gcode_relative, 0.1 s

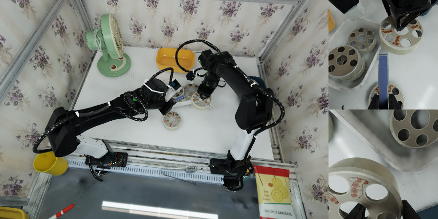R 325 -164 142, 2 2 -100, 87 -50 1, 41. L 242 -6 190, 46 -61 -64, -79 -61 1, 10. Camera -196 8 894, 49 3 -87, 7 -100 0

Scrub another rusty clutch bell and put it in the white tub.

T1 G91 G1 X0.2 Y0.9 Z-0.1 A0.1 B0.3 C0.2 S0.0
T2 G91 G1 X0.5 Y-0.8 Z0.2 A0.0 B0.0 C0.0 S0.0
